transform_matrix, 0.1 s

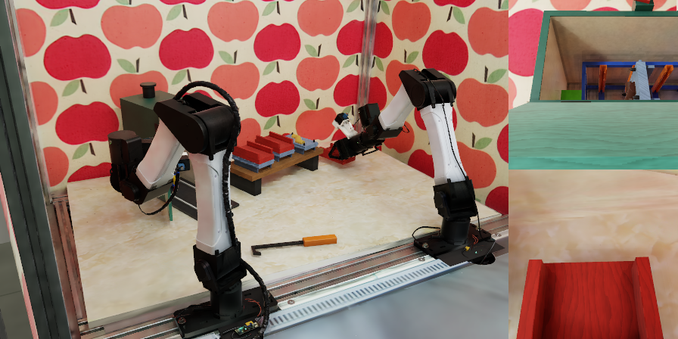R 543 -334 44, 80 21 -57, 25 -97 0, 64. L 405 330 210, 83 -55 0, -1 -1 -100, 50. Camera -699 577 632, 83 -40 -40, -43 -90 0
right matrix: 0.549 0.254 0.796 0.543 0.148 -0.967 0.207 -0.334 0.823 0.005 -0.568 0.044; gripper: 0.064
left matrix: -0.553 -0.010 0.833 0.405 -0.833 -0.007 -0.553 0.330 0.012 -1.000 -0.005 0.210; gripper: 0.050

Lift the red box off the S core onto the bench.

right matrix: 0.539 0.279 0.795 0.537 0.165 -0.960 0.225 -0.334 0.826 0.009 -0.564 0.031; gripper: 0.052
left gripper: 0.047
